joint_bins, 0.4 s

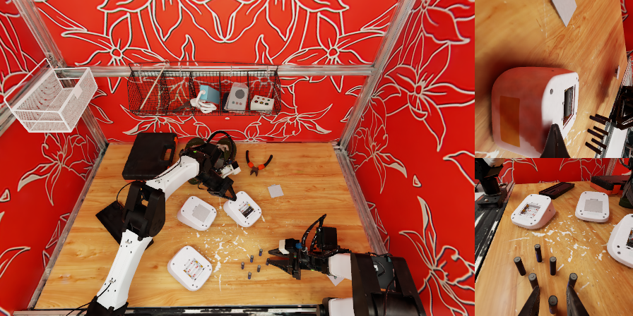R joints -4 80 13 -2 -72 -69, 183 -158 67, 18 94 -29, 98 -19 1, 25. L joints -27 144 126 -63 44 5, 407 -34 66, -21 -67 -71, -50 -55 67, 0. Camera -110 -45 873, 67 0 -75, 0 -100 0

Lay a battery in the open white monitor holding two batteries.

129 143 125 148 128 130 69 128 130 131 125 129 129 0
